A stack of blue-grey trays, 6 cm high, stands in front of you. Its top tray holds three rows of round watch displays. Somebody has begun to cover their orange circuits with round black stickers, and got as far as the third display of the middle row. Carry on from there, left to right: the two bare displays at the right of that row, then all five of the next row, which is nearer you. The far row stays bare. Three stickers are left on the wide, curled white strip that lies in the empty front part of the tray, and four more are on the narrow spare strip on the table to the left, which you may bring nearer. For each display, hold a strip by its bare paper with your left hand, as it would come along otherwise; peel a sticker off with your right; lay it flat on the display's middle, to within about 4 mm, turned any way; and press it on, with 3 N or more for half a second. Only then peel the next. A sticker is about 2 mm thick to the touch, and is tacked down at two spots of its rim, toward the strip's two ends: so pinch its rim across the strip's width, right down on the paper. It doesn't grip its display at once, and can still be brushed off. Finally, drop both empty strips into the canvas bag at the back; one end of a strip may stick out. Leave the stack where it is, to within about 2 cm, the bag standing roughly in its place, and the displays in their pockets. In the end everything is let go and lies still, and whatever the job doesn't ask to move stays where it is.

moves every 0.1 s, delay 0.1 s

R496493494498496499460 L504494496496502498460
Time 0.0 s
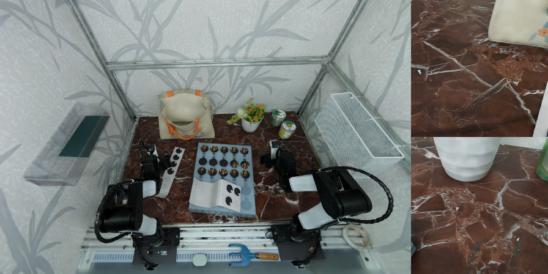C553 R581701376491541591599490514094 L429702371482547586598498522093

R493487489496491497460 L508487491492505496460
R484470476493481495475 L517471482484510492473
R478459466489473492495 L525457476477515489494
R471457455484466489500 L532456465468518486500
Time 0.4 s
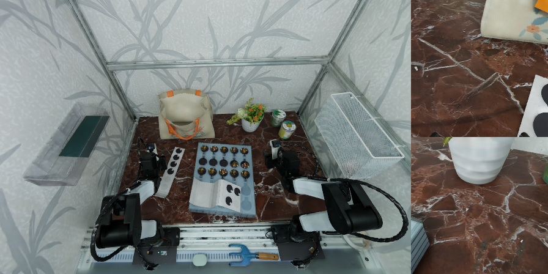C553 R579694372484542589597489523052 L431695369488553584598496517050

R466463447479461487500 L536467451459520484500
R460490432473459486500 L544493433452522483500
R457511420470458485500 L551508420450523482500
R455525410470458485500 L557522411451523483500
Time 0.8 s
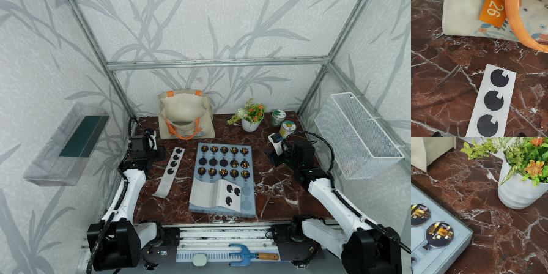C553 R570674362461551577582481554051 L440676363509572569599485502049

R453524407472457486500 L561526409453523483500
R455517409476459487500 L561522411457522483500
R458512412479460487500 L557515416460520484500
R466508421482465489500 L549508427466516485500
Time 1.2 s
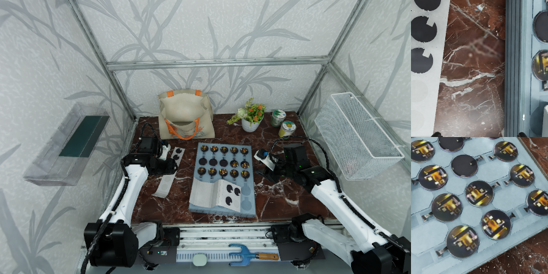C553 R554679338445572542549488586051 L458683340533590529595469489049

R474505431484471490500 L543503437470513487500
R485504450487480492500 L531500452477508489500
R491503464490486494500 L522500463481505492500
R498502478493492496500 L512500475486502494500
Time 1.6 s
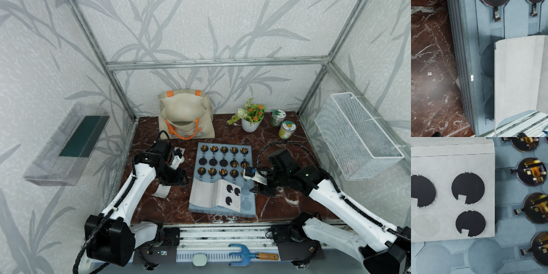C553 R544681320443581515521497598051 L471685325545590502588456483049

R500499486495495498500 L506501481489500496500
R500497491497497499500 L503501485492499498500
R500496493498498500500 L503500487493500498500
R500496493498498500500 L502499488493500499500
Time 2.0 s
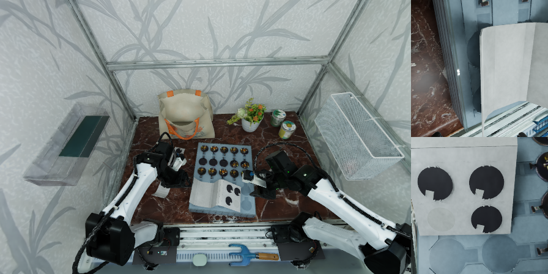C553 R544682317445583510517499598051 L473685322547588498587453485049

R500496494498498500500 L502499488494500498500
R500496494 L501499490495500499500
R499497496 L501500493496500499500
R499499497 L500500496
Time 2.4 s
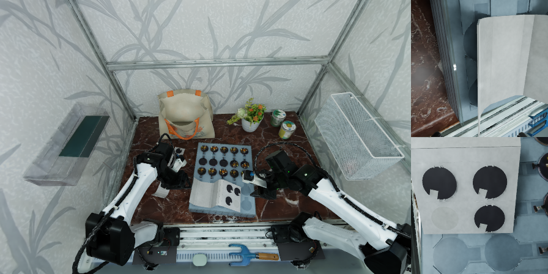C553 R544681316445583509517500599051 L473685320548588494587452487049

R500499498
hold
hold
hold
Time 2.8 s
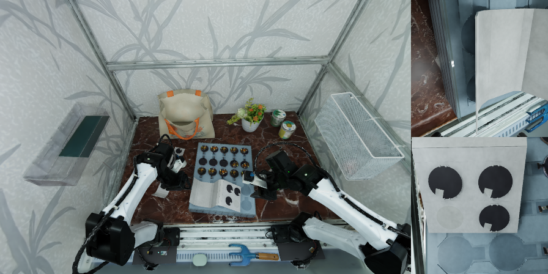C553 R544681315445583507516501599051 L473684319548587492586451488049

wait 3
R499501502 L504505506
R498503502 L507510511
R496507504 L512517518
R495511505 L514522522
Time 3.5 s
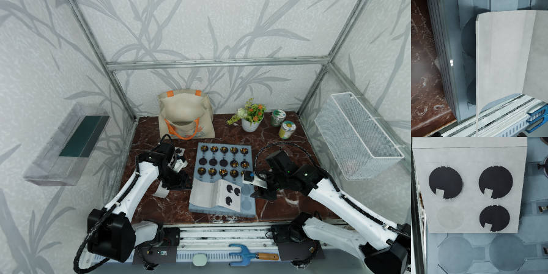C553 R544681316445583508515501599051 L474686320548587490586451488049

R493517506 L515522520503500500500
R492523506 L514520517504499500500
R492526506 L513518513505499500500
R492525508500500500500 L512518510504498500500
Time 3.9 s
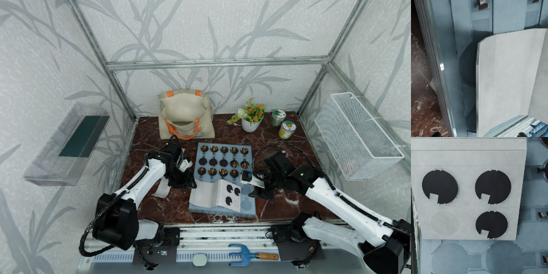C553 R542684317444583507514501599051 L479693323548587489586451487049

R492522508 L510517508504498500500
R493520508 L508515508503498500500
R494517506 L505509509504498500500
R495516505 L503505509503498500500
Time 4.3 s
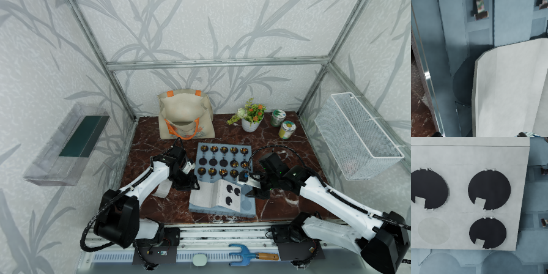C553 R540689319444583507513500599051 L482699323548587489586451487049

R496513503 L501502507503499501500
R498513502 L500502506
R499511501 L500502504502499501460
R500511500 L500501505502499501460
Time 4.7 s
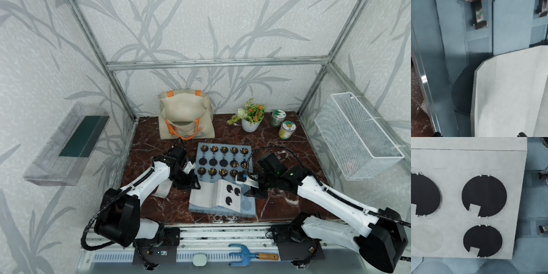C553 R539691320443582508513499599051 L482699324549587490586450487039

R501510499 L499501504502499501470
R501510498 L499501503502499501492
R502510498498502499500
R502510498498502499500
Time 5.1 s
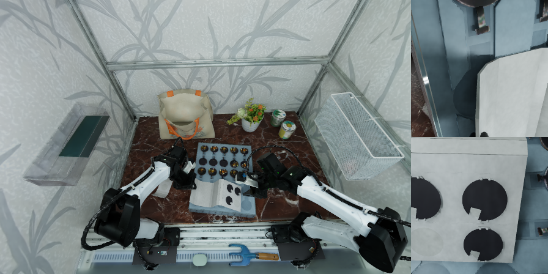C553 R538691320443582508513499599051 L482699325548587491586451487001

R502509499
R501504501
R500502501
hold
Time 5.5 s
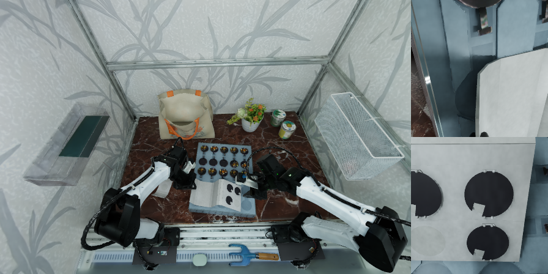C553 R539693320443582507514501599051 L482700325548587492586451487001

hold
hold
hold
hold
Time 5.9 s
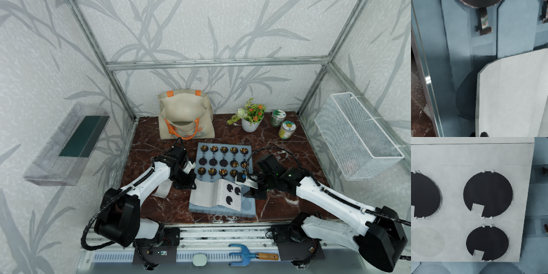C553 R539693320443582508515501599051 L482700325548587492587451488001

hold
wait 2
R496506502500500498500
R491513503499500496500
R487519505499500495500
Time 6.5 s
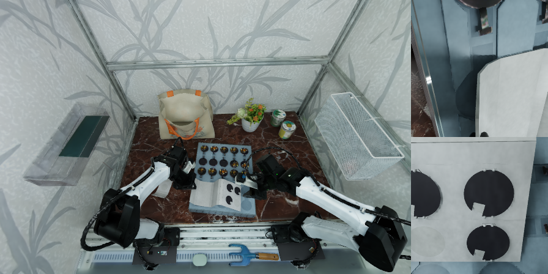C553 R538694320444583507514501599051 L482700325548587492587452488001

R486520507500500495500
R489514508501501497500
R492509508
R494506507
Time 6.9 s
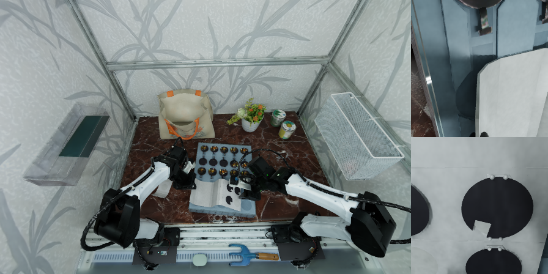C553 R535700320449586505513502599051 L482700325548587492587452488001

R495505505
R496504503
R497502502
R498501502
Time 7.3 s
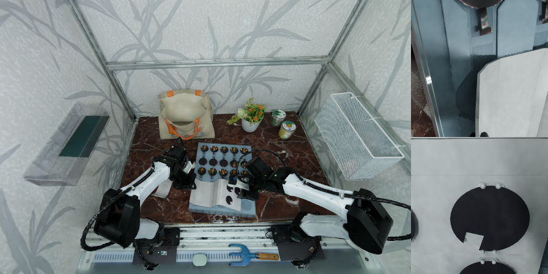C553 R533702321449586506513501599051 L482700325548587492587452488001

hold
hold
hold
hold
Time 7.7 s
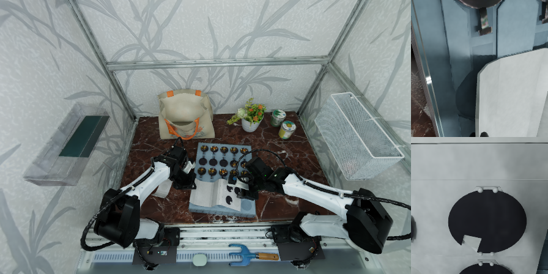C553 R533702321449586507514500599051 L482700325548587492587452488001

hold
hold
hold
R500500500500500500479
R500500500500500500480
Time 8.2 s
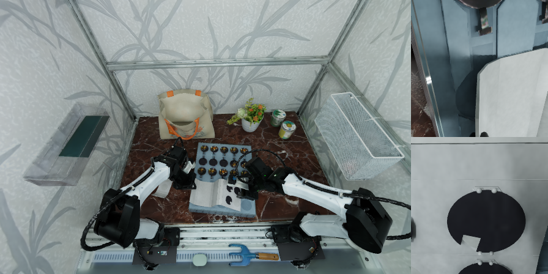C553 R533702322449586507514500599046 L482700325548587492587452488001

R500500499500500500489
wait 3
R505493498500500500506
R509487498
R512476497
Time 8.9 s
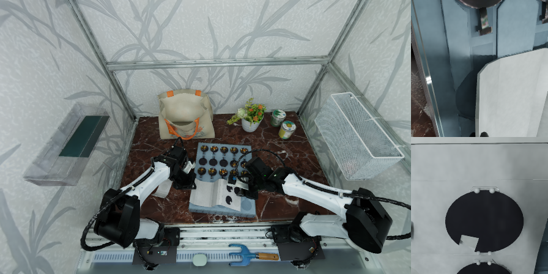C553 R533702322449586507514500599034 L482700325548587492587452487001

R513467497
R511464498
R509467498
R507478498
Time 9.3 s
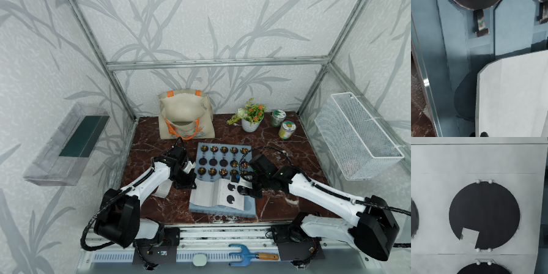C553 R536695321450586508515500599034 L482699325548587493586451486001

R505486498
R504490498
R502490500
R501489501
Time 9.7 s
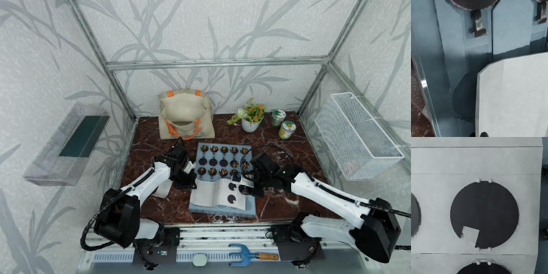C553 R537693321450587507514500599034 L483699325548587492586451486001

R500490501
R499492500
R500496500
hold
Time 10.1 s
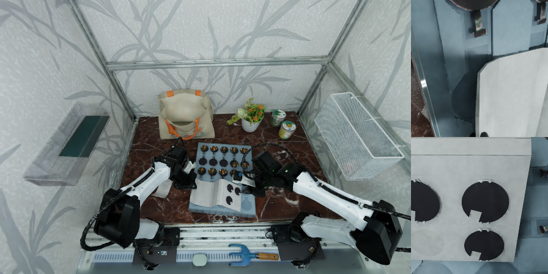C553 R538691320450586506514501599031 L483699325548587493586451486001

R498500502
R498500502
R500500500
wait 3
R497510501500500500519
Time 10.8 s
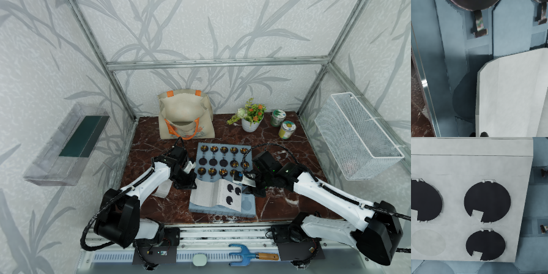C553 R538690320449586506514501599031 L483699325548587493586451486001

R494520502499501500519
R491529503499501500511
R490537503498502499500
R490530502
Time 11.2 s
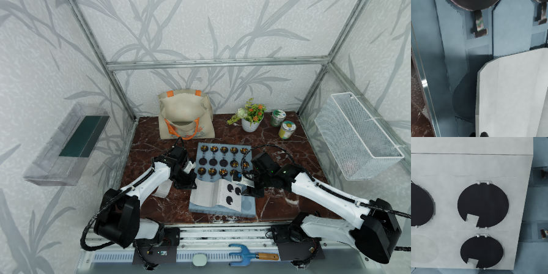C553 R537694321449586507514501599049 L483699325548587493586451486001

R490521503
R491515503
R493515502
R497515500
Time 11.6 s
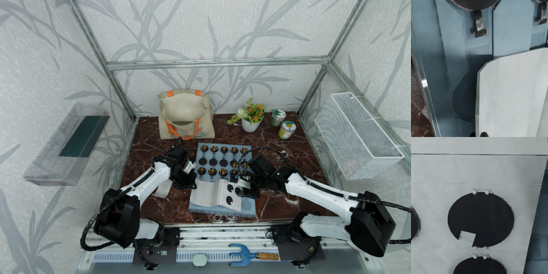C553 R534699322448585507514501599049 L483699325548587493586451486001

R500513499499502498500
R501511499499502498500
R502511498499502497500
R502511498498502497500
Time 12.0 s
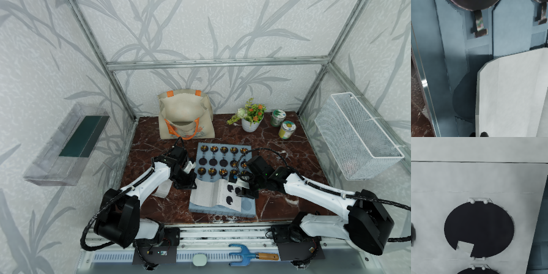C553 R533700322447584507514500599049 L483699325548587493586451486001

R503511498498502497500
R503509498498502497500
R502506499
R501503499
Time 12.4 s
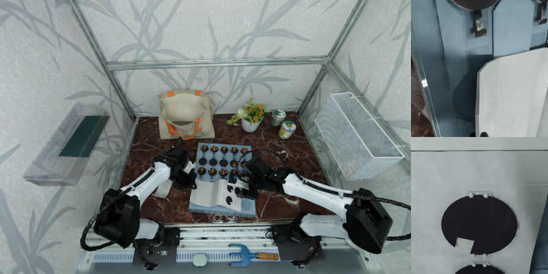C553 R533702322449585507515501599049 L483699325548587493586451486001

R501503499
R501502499
R501502499
R501502499
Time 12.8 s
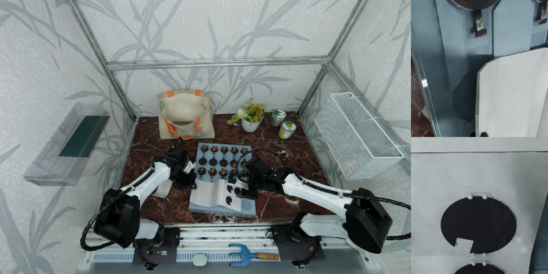C553 R533702322449586507516501599049 L483699325548587493586451486001

R502501499
R502501499
R502501499
R502501499
R502501499
R501501499
R501501499
hold
R501501499500500498500
R501501499499500496500
R501501500499500494500
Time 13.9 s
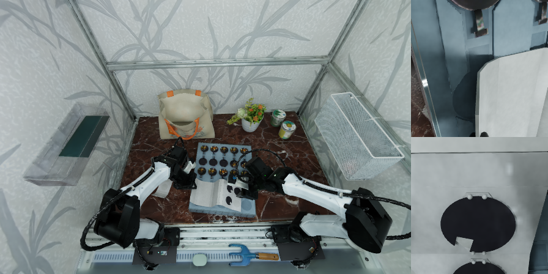C553 R533702322449586507516501599049 L482699325548587493586451487001

R500500500499500493500
R501499499499500492500
R501498499499500492500
R501498499498500494481
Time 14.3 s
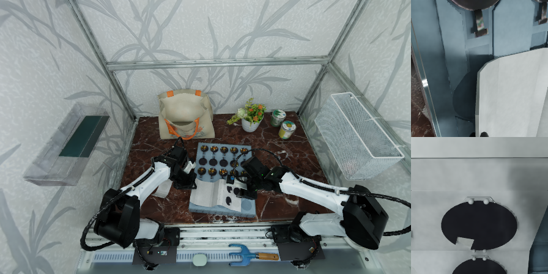C553 R533703322455589507515500599049 L482699325548587493586451486001

R501499499499500496481
R500498500499501498489
R500498501
R500498501
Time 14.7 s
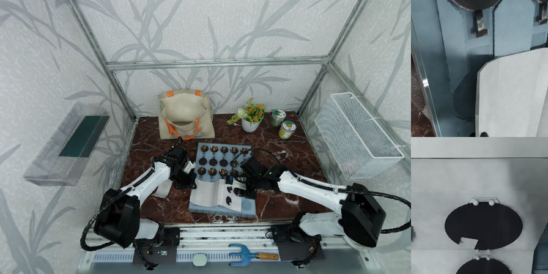C553 R533703322458591506515501599034 L482699325548587493586451487001

R500498501
R499498501500500500506
R499498501
R499498501
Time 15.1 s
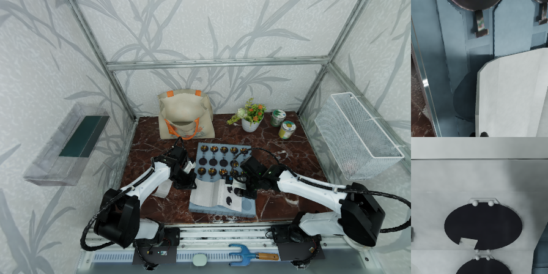C553 R533703322459591505515501599034 L482699325548587493586451487001

R498498501
R498498501
R498498501
R498498501
R498498501
R498498501
R498498501
R498498501
R498498501
R499498501
R499498501
hold
R503492500
R506485499
R508474499
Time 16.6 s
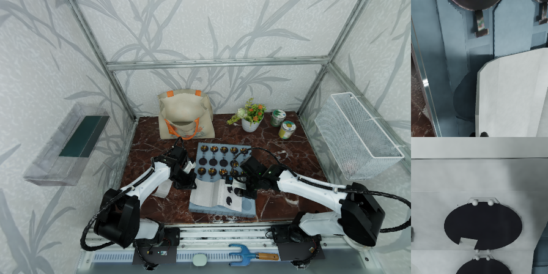C553 R534702321460591505515501599034 L482699325548587493586451487001

R509467498
R509470498
R509475498
R508487498
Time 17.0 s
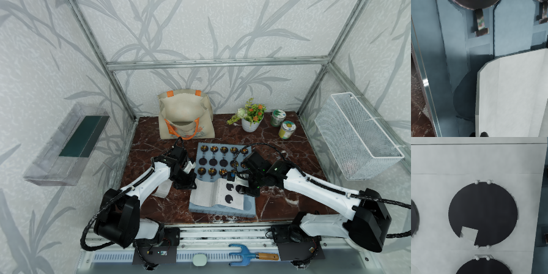C553 R535693321459591506516501599034 L482699325548587493586451486001

R506493499
R505498499
R503497500
R503497500
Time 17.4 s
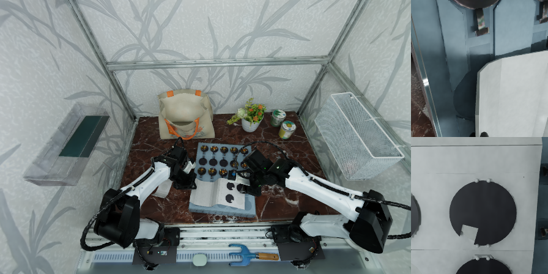C553 R535691321460591505516501599034 L482699325548587492586451487001

R503497501
R502497501
R500497501
R499498500
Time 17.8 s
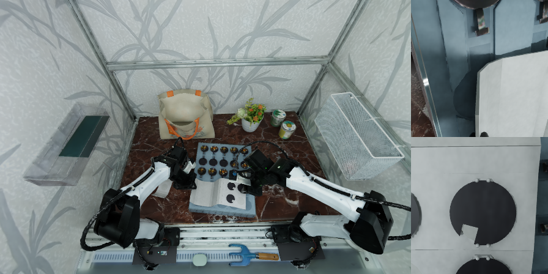C553 R536691321460591505516502599034 L482699325548587492586451487001

hold
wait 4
R502498500500500501500
R504496499500500502500
R505495499500500503500
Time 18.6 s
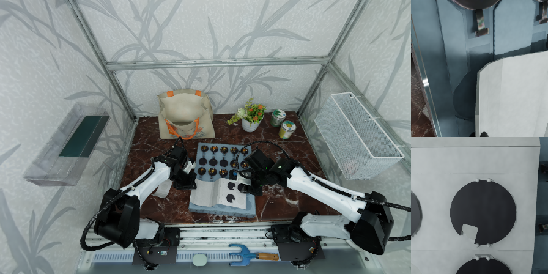C553 R536690321459591505515501599034 L482699325548587493586451487001

R506495498500500503500
R507496498500500503500
R507499497
R508500497499500501500 L499501499
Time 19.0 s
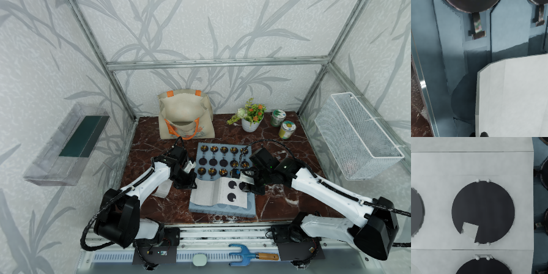C553 R537687321454589507515500599034 L483699325549587493586451487001

R509501496499500501500 L498501498
R509502496 L498501499
R509502496499501501500 L498501499
R509503495498501501500
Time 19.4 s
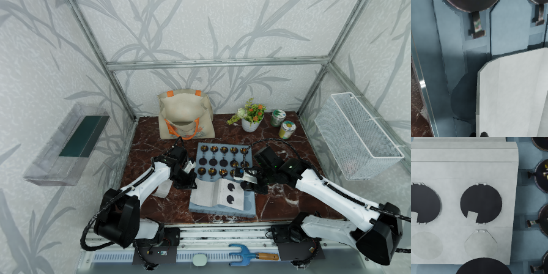C553 R539684321451587508515499599034 L483699325549587493586451487001

R508504494497500501500
R506507494496500500500
R503509494496499500500
R502510494496499499500
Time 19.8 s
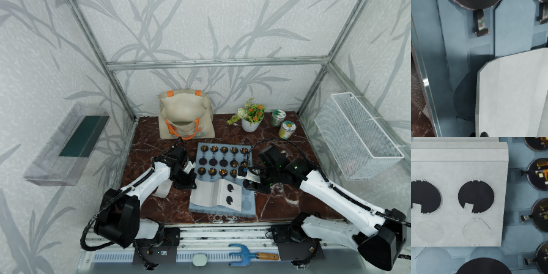C553 R541682322449586509516498599034 L482699325548587493586451487001

R502510494496500499500
R502510495496500499500
R502510495496501499500
R501508496497501499500
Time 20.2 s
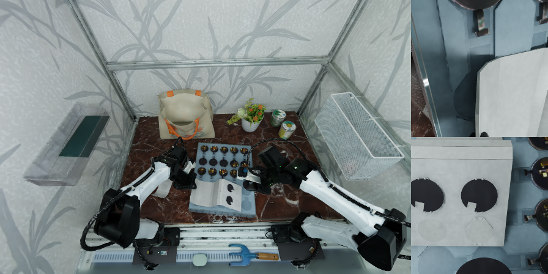C553 R541683321449586508515500599034 L482699325548587493586451487001

R500504498
R499502499
hold
hold
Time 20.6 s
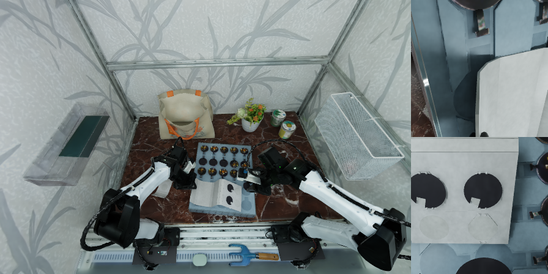C553 R541684320450586507515501599034 L482699325548587493586451487001

hold
hold
hold
R497501510500499495500
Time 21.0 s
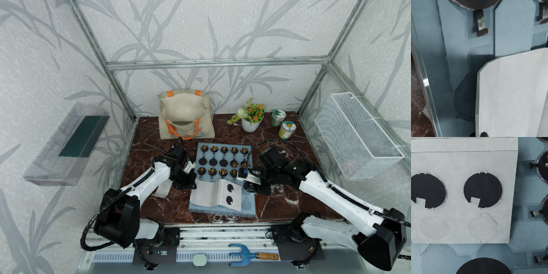C553 R542684320450586507516502599034 L482699325548587493586451487001

R495502520499499490500
R489503542499497480500
R486501559500496472500
R485503568500494465500
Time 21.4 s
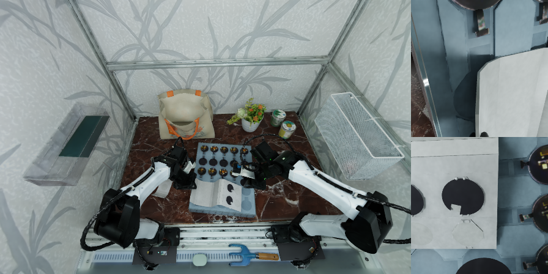C553 R538686328460592502517505598034 L482699325548587493586451487001

R490506568499493461500
R500515553498493466500
R509521539497494472500
R517527521497495480500
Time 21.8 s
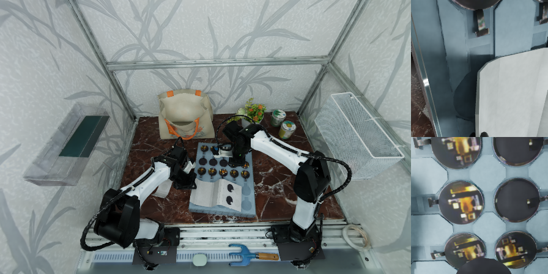C553 R528690353487599501514501599034 L482699325548587493586451487001

R515528516498496487500
R513522512499497492500
R512518512501497495500
R510515511501497496500
